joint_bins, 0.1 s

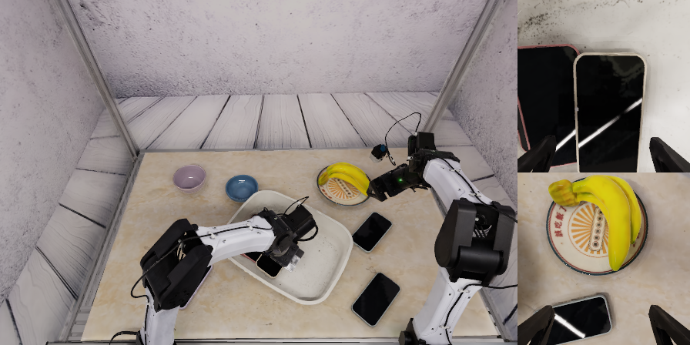R joints -9 110 91 -48 -19 -36, 456 -324 133, 42 26 -87, 52 -86 -1, 87. L joints -54 111 78 -45 -16 -16, 281 9 55, 35 0 -94, -55 -81 -20, 87. Camera -146 37 885, 66 2 -75, 1 -100 -2

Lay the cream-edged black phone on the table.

128 128 128 128 128 128 255 128 128 128 129 128 128 255
